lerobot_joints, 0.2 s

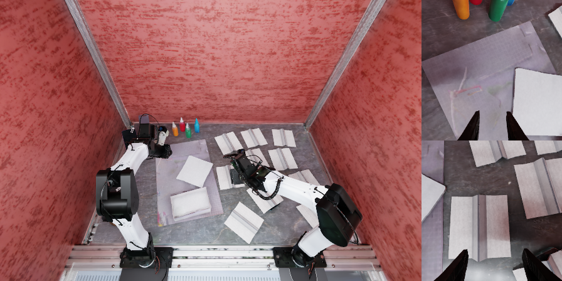R joints 42 92 60 -26 19 29, 329 -87 95, 58 8 -81, 14 -99 1, 59. L joints 2 103 77 -34 18 9, 441 268 112, 47 -30 -83, -25 -95 20, 31. Camera -118 62 891, 63 -1 -77, 0 -100 1
{"right_j1.pos": 42.3, "right_j2.pos": 92.4, "right_j3.pos": 59.8, "right_j4.pos": -26.0, "right_j5.pos": 18.7, "right_j6.pos": 28.9, "right_grip.pos": 62, "left_j1.pos": 2.5, "left_j2.pos": 103.1, "left_j3.pos": 76.5, "left_j4.pos": -34.1, "left_j5.pos": 18.4, "left_j6.pos": 8.9, "left_grip.pos": 33}

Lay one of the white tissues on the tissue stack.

{"right_j1.pos": 44.9, "right_j2.pos": 97.6, "right_j3.pos": 64.0, "right_j4.pos": -30.8, "right_j5.pos": 17.3, "right_j6.pos": 32.9, "right_grip.pos": 61, "left_j1.pos": 2.1, "left_j2.pos": 108.7, "left_j3.pos": 86.5, "left_j4.pos": -48.4, "left_j5.pos": 21.1, "left_j6.pos": 12.5, "left_grip.pos": 21}
